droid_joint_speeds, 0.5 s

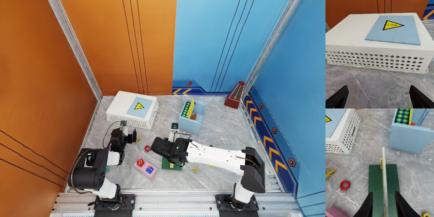R joints 68 102 85 -56 42 67, 248 10 181, 71 -5 -70, -8 -100 -2, 36. L joints -3 89 20 45 1 5, 379 289 85, 92 -4 -39, -8 -99 -7, 94. Camera -127 61 900, 64 0 -77, 0 -100 0

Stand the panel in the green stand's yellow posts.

[-0.03, 0.01, -0.04, 0.07, -0.01, -0.04, 0.62, 0.00, 0.00, 0.00, 0.00, 0.00, 0.00, 0.00]
